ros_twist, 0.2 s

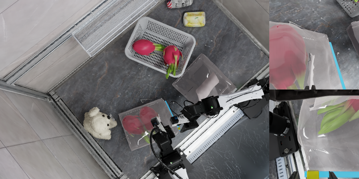R 122 137 118, -15 69 -71, 83 -31 -47, 39. L 205 206 138, 54 -41 -74, -29 -91 30, 2. Camera 305 304 1351, 11 -9 -99, -65 -76 0

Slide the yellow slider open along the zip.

right_twist: {linear: {x: 0.000, y: 0.001, z: 0.001}, angular: {x: 0.00, y: 0.00, z: 0.00}}
right_gripper: {position: 0.038}
left_twist: {linear: {x: 0.000, y: 0.000, z: 0.000}, angular: {x: 0.00, y: 0.00, z: 0.00}}
left_gripper: {position: 0.000}
